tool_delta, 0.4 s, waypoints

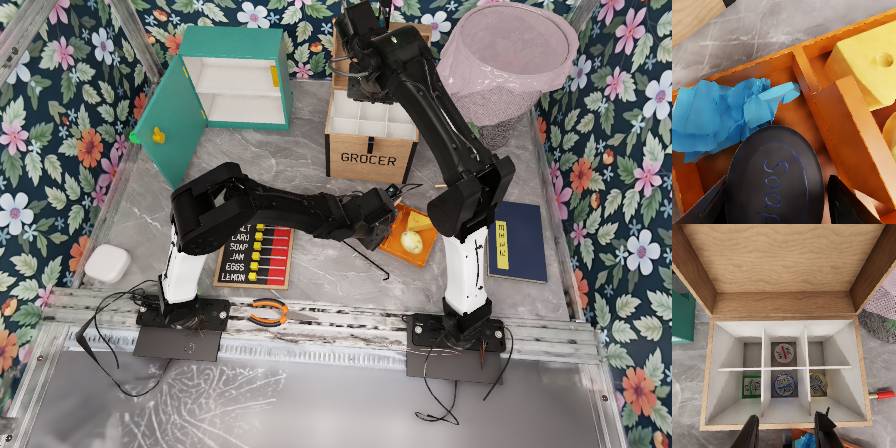R 82 589 616, 9 80 60, 99 -2 -13, 34. L 98 854 434, 42 82 40, 66 3 -75, 62. Camera 878, 0 89 46, 100 0 0

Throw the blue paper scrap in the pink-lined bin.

R500500500500500500501 L501499502498499498499
